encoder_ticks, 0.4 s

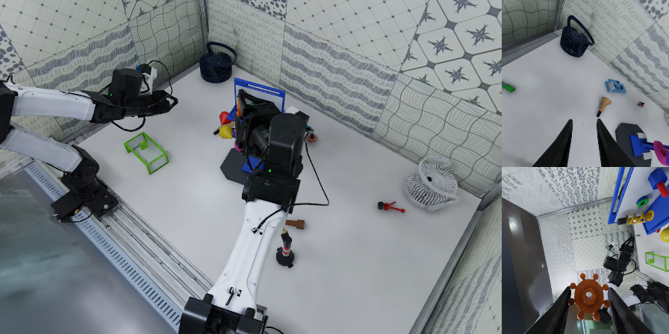R joints 23 62 52 10 -44 101, 275 -61 379, 38 93 0, -18 8 -98, 47. L joints -4 61 24 8 -6 -36, 340 305 137, 86 5 -51, 34 -81 48, 32. Camera -112 -423 856, 46 40 -79, 66 -75 0
2305,2754,2642,2163,1542,3196,47,2002,2746,2322,2139,1981,1635,32

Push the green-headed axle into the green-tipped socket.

2305,2754,2642,2163,1542,3196,3,2085,2881,2399,2102,1932,1604,31
